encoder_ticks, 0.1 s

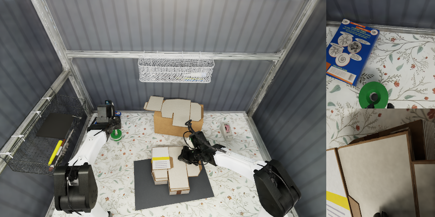R joints 34 103 65 -18 -19 51, 330 -10 92, 24 58 -78, -10 -78 -61, 0. L joints 5 95 75 -21 -4 -2, 475 361 206, 74 14 -65, 17 -99 -2, 11. Camera -84 62 902, 69 3 -72, 4 -100 0
2431,3221,2787,1846,1834,2625,0,2107,3129,2901,1813,1999,2022,11

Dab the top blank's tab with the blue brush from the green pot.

2433,3229,2792,1832,1839,2631,0,2132,3142,2912,1880,2053,2057,0
